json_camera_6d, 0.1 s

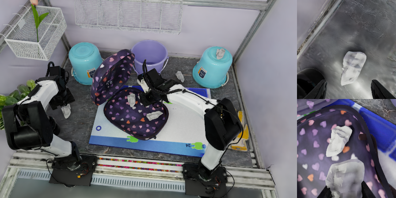R -21 3 879, -41 17 90, 82 -37 44, 39. L -447 24 891, -36 36 86, 77 -41 49, 63. Camera 865, 2 -53 -85
{"right": {"position": [-0.021, 0.003, 0.879], "rotation": [-0.409, -0.913, -0.008, 0.816, -0.370, 0.444], "gripper": 0.039}, "left": {"position": [-0.447, 0.024, 0.891], "rotation": [-0.533, -0.836, 0.130, 0.768, -0.414, 0.490], "gripper": 0.063}}

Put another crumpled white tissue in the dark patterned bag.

{"right": {"position": [-0.054, 0.008, 0.872], "rotation": [-0.306, -0.950, -0.058, 0.850, -0.300, 0.433], "gripper": 0.035}, "left": {"position": [-0.447, 0.024, 0.891], "rotation": [-0.533, -0.836, 0.130, 0.767, -0.414, 0.490], "gripper": 0.064}}
